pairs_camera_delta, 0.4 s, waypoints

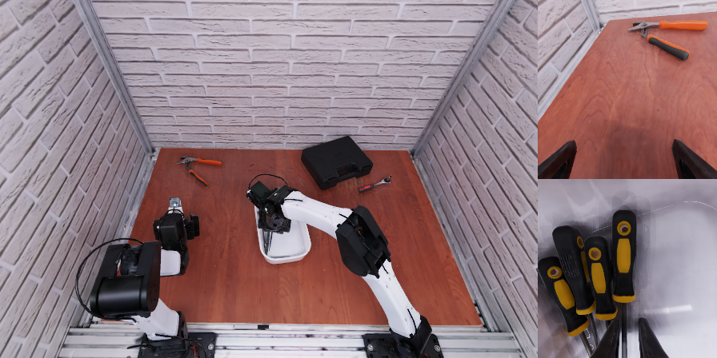R 18 170 978, -2 42 91, 99 14 -4, 15. L -312 137 953, -30 -35 89, 95 -6 30, 85. Camera 886, 1 -63 -78

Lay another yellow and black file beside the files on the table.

R: position x=+0 y=-1 z=-1 rotation rx=+0.0 ry=+0.3 rz=+0.4 grip=-15 | L: position x=+0 y=+0 z=+0 rotation rx=+0.0 ry=+0.0 rz=+0.0
